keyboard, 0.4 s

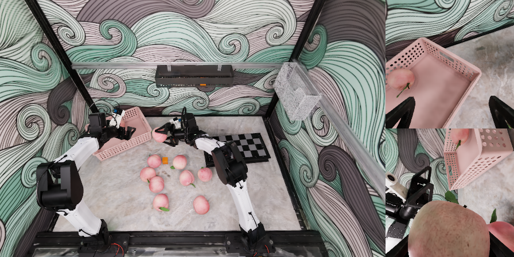R -172 744 580, -97 22 7, 22 97 -4, 76. L -353 724 622, 31 57 76, 93 1 -37, 94. Camera 902, 0 76 65, 100 0 0

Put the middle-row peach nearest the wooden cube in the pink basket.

R> x6 L> d79 r24 s58 i1 e16 l1
